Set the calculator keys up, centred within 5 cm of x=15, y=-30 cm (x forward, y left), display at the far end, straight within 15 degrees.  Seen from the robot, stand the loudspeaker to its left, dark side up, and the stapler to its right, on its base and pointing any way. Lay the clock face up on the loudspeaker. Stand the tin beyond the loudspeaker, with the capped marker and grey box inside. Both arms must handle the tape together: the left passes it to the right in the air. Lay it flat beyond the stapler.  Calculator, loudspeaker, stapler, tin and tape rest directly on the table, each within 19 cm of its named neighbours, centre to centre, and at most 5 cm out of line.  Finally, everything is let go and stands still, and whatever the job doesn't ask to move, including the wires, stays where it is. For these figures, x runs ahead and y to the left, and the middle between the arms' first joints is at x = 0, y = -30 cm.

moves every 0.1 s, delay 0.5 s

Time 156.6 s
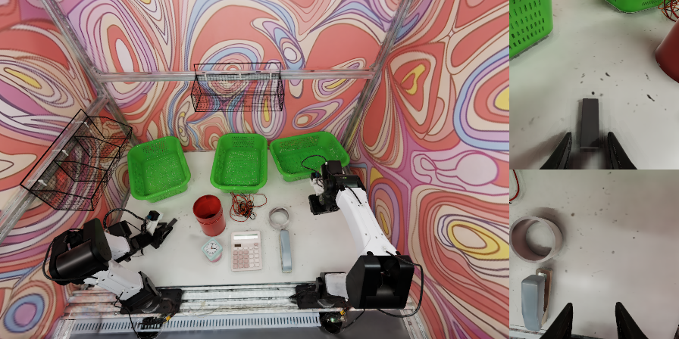C551 R556682348495597524598501519040 L401719348548551571584497446033

L502498497503501499500
L502498498
L501498498
hold
hold
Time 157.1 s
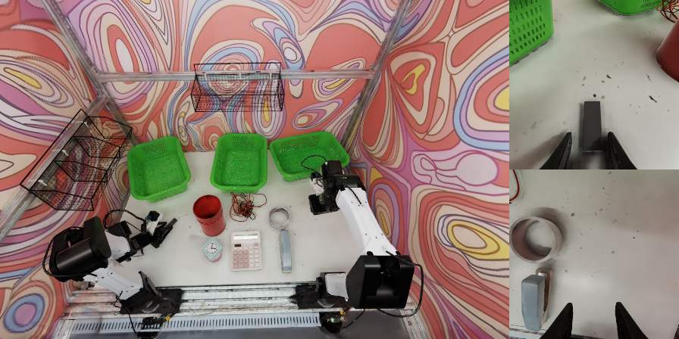C551 R556682348495597524598501519040 L401719348548550572584498445033

hold
hold
hold
L500500500500500500475
L500500500500500500475
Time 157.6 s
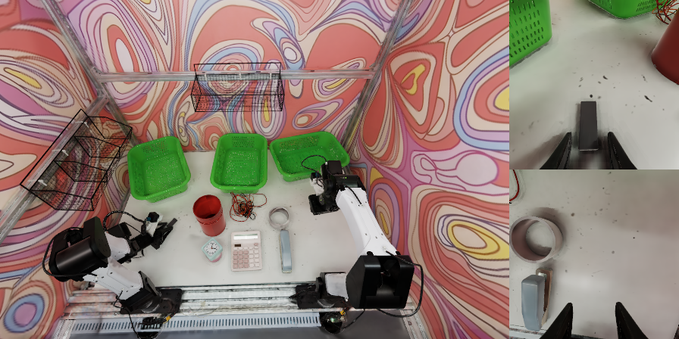C551 R556682348495597524598501519040 L401719348549548573583499445033

L500500501500500500489
L500500500500500500492
L500500500500500500492
L499500501500500500492
hold
hold
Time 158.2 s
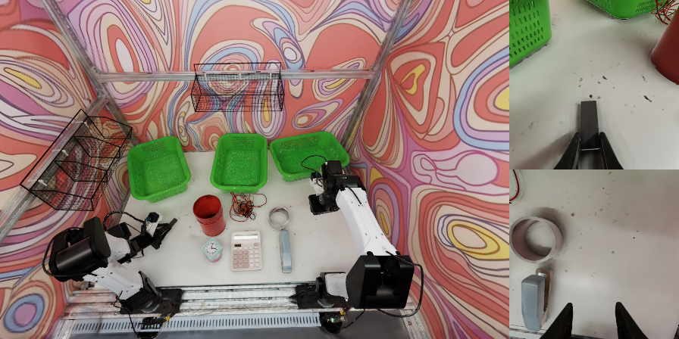C551 R556682348495597524598501519040 L401719348549547573583499444017

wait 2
L503490503497500502490
L506479505495500503490
L509460507490500508490
L513449506484499510490
L514448494475496511490
L514456480468494511490
L512466468463492512490
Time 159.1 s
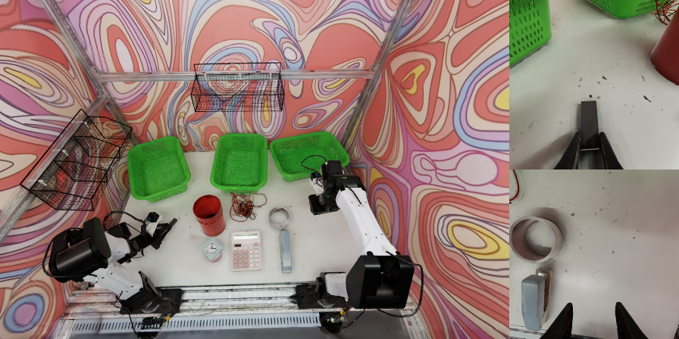C551 R556682348495597524598501519040 L402717348549548573583499444017

L511469463461492513490
L513469463462491515490
L514468464465491516490
L522476469467491516490
L526483473469489516490
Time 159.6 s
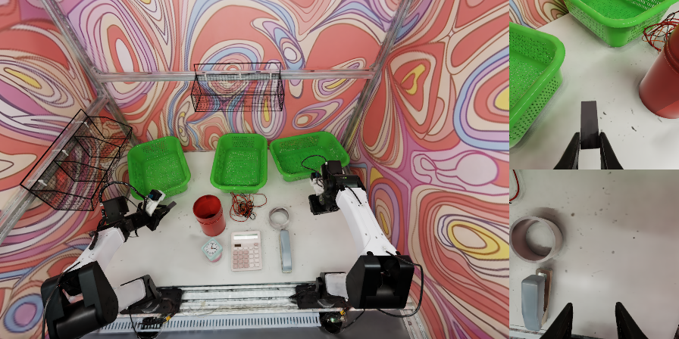C551 R556682348495597524598501519040 L407690354543560567580509440017

L529493479473489514490
L527496484479487514490
L525498489483487513490
L526497494487488512490
L524496498490488511490
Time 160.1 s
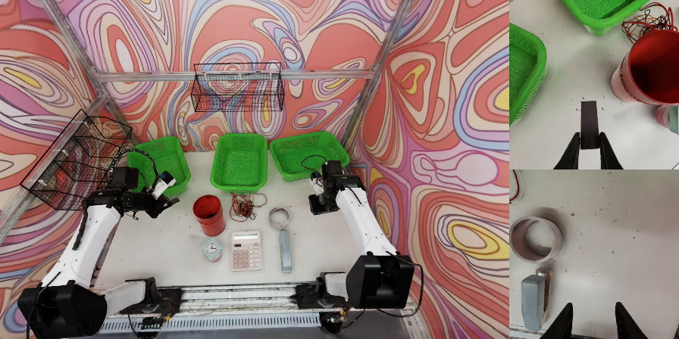C551 R556682348495597524598501519040 L421670348531586540578501438017

L519496498492489510490
L514496498494490509490
L509496498495492508490
L506496498496493508490
L504497497497494508490
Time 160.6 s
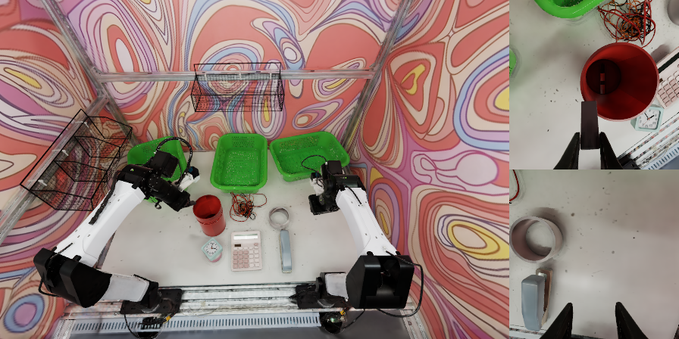C551 R556682348495597524598501519040 L436668347521595523581496441017

L503498497498495507490
L501498497498496507490
L501497498498496507490
L502497499499496506490
L502498498499497506490
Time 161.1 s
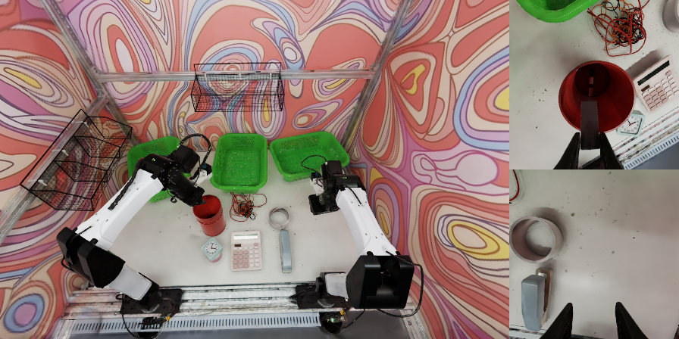C551 R556682348495597524598501519040 L445667348516597516584495446017

L498498498499497506490
L496498498500497506490
L494498498500497506490
L494498498501498506490
L494498498501498506490
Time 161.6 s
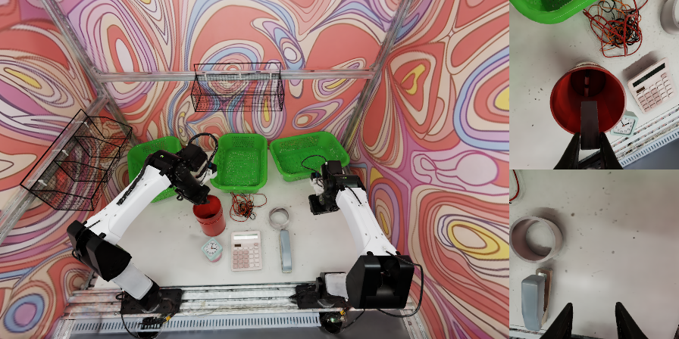C551 R556682348495597524598501519040 L449667348514598513585495448017

L494499499501498505490
L495499499501498504490
L496500500500499503490
L498500500
hold
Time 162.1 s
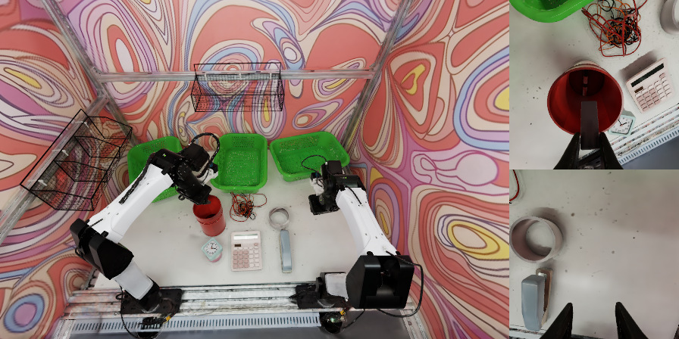C551 R556682348495597524598501519040 L450667348513598513586496449017

hold
hold
hold
L500508499
L499516499
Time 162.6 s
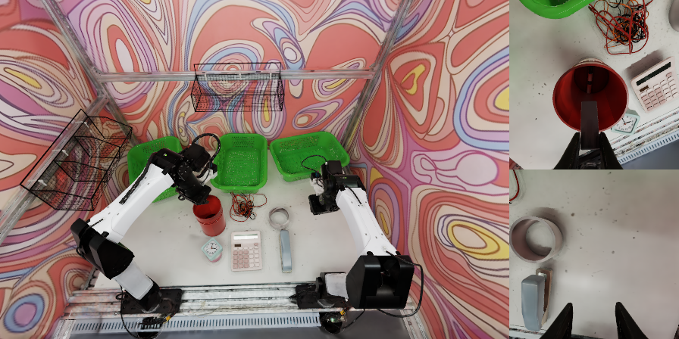C551 R556682348495597524598501519040 L448666347509599513586499450017

L499530500496500503490
L501537502493500504490
L502527505495500503490
L503534507493500504490
L503537506492500504490
L502531504494500503490
L501531503496500502490
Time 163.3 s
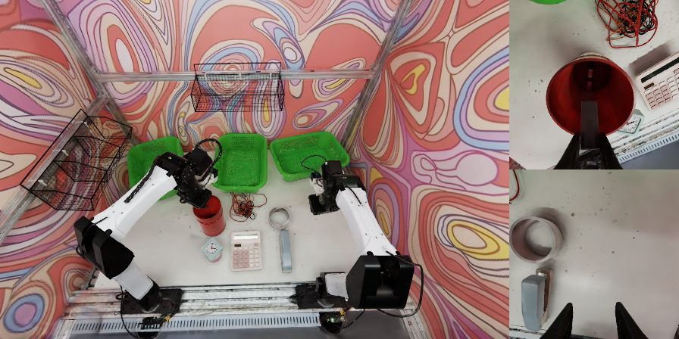C551 R556682348495597524598501519040 L448672346506599509586500450017

L501526503
L501525503
L502522504
L501520504
L501517504
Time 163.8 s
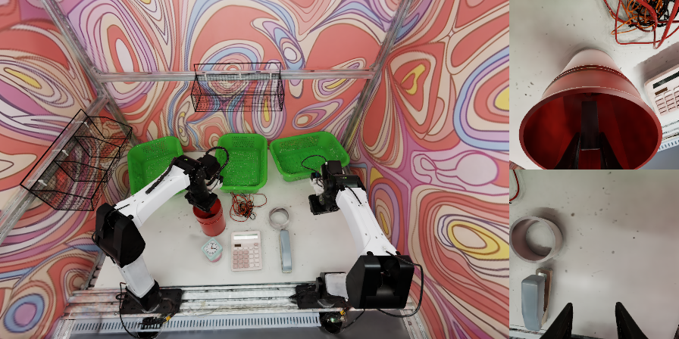C551 R556682348495597524598501519040 L449684348500600499587500450017

L501516502
L500515501
L500515501
L499512500
L499512500
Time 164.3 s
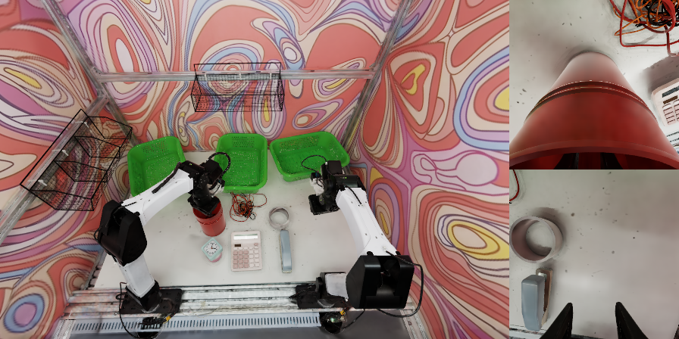C551 R556682348495597524598501519040 L449691349500600499587500450017

L499512499
L499511499
L498509499
L499507499
L498506498
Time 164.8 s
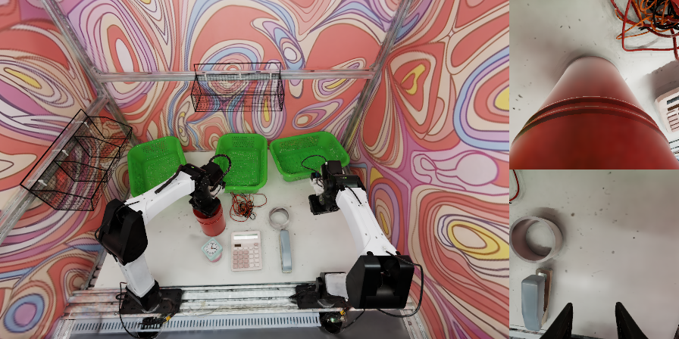C551 R556682348495597524598501519040 L449695349500600499587500450017

L498507498
L498506498
L498505498
L499503500
hold
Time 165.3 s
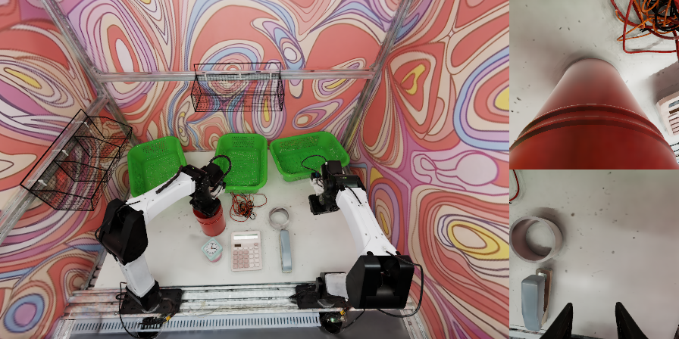C551 R556682348495597524598501519040 L449696350500600500587500450017

hold
hold
hold
L500500499499500500514
L500500499500500500505
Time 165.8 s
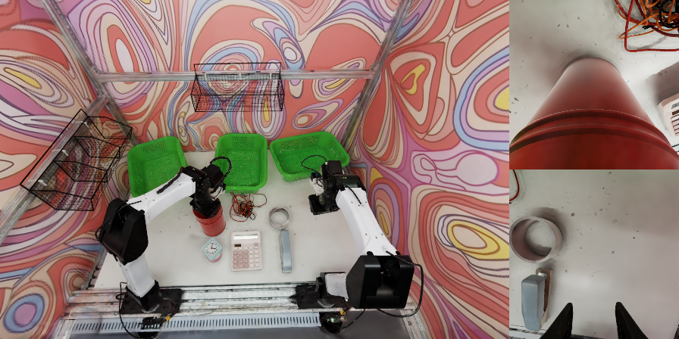C551 R556682348495597524598501519040 L449698349500600499587500450017

hold
hold
hold
hold
hold
hold
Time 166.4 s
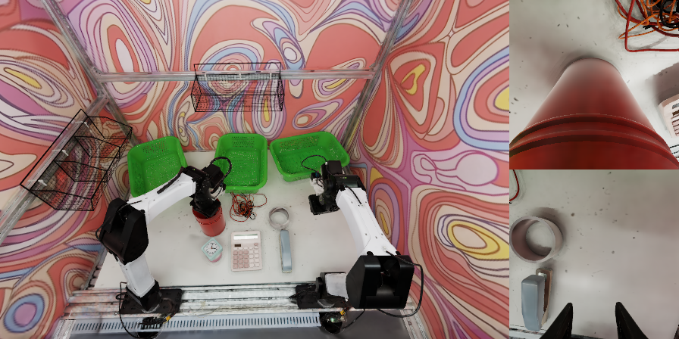C551 R556682348495597524598501519040 L449698349500600499587500450022

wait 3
L500497500500500500492
L500496500500500500492
L500487500
L501479500
L501461502
L501448502502500499500
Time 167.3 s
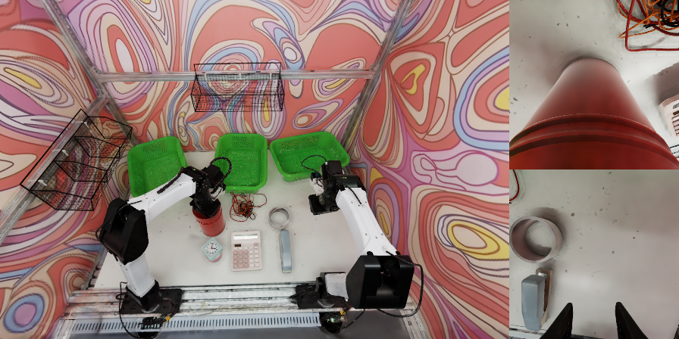C551 R556682348495597524598501519040 L449698349500600499587500450020

L499440500505500497500
L497438495507500496500
L491437485510500494535
L488432479514500491535
L486442477514500491518
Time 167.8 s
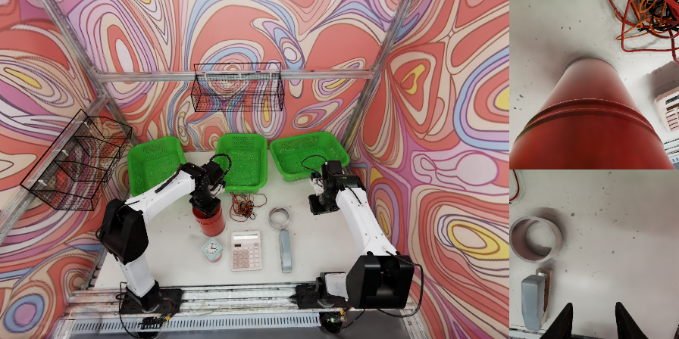C551 R556682348495597524598501519040 L450692350500600500587500450015

L488454480512500493500
L492476487506500496500
L496492493
L498499497
L499499498
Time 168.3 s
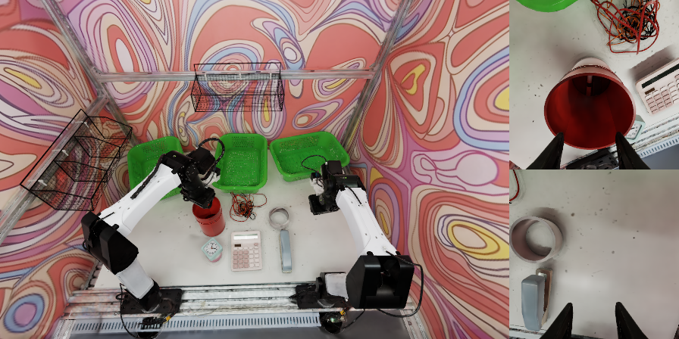C551 R556682348495597524598501519040 L448670348507599512586500450049

L499498499
L500498499
L500497500
L500497500
L500497500
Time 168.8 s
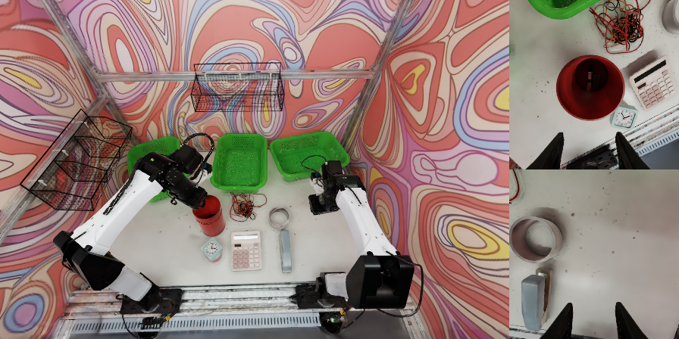C551 R556682348495597524598501519040 L446662344512597519586500450049

L500497500
L500497500
L500497500
L500497500
L500497500
L500498500
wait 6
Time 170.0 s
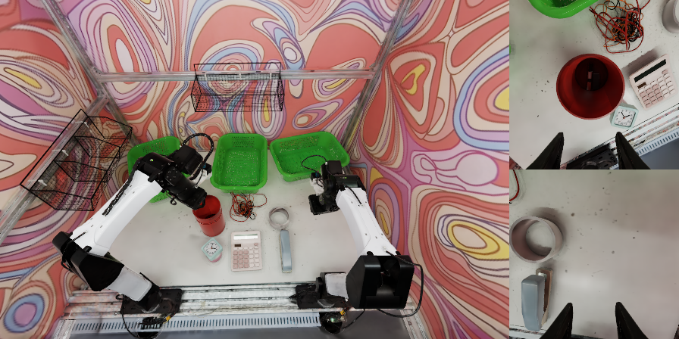C551 R556682348495597524598501519040 L446662344512597519586500450049

hold
hold
hold
hold
hold
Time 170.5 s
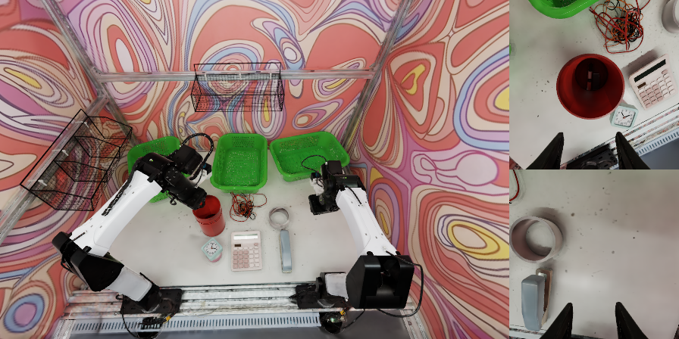C551 R556682348495597524598501519040 L446661343512597519586500450049

hold
hold
hold
hold
hold
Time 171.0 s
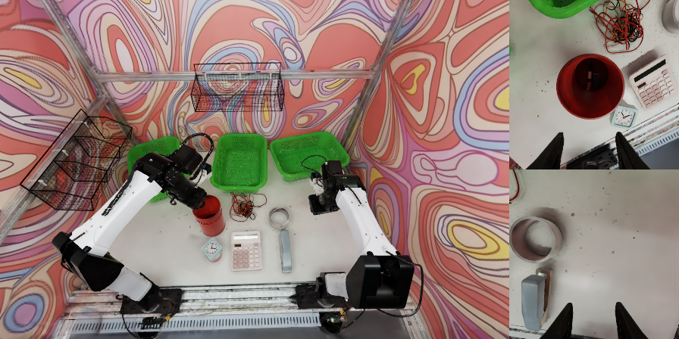C551 R556682348495597524598501519040 L446661343512597519586500450049

done
